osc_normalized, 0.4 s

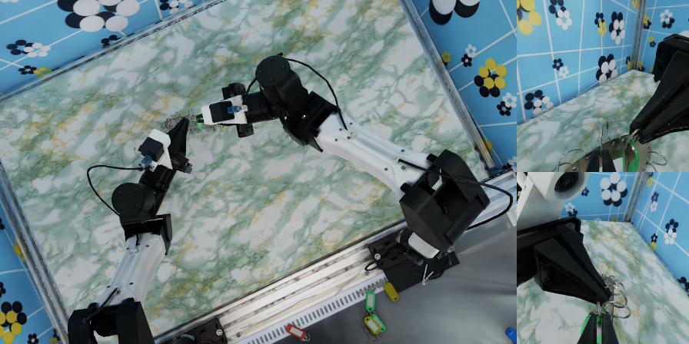R 451 18 171, 28 92 -27, 95 -23 19, 3. L 462 63 154, 64 -77 -3, -77 -64 1, 2. Camera 281 -23 815, 4 -2 -100, -42 -91 0

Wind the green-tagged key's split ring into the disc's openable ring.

[-0.059, -0.013, 0.003, -0.008, 0.007, -0.003, 1.00, 0.000, 0.000, 0.000, 0.000, 0.000, 0.000, 1.00]
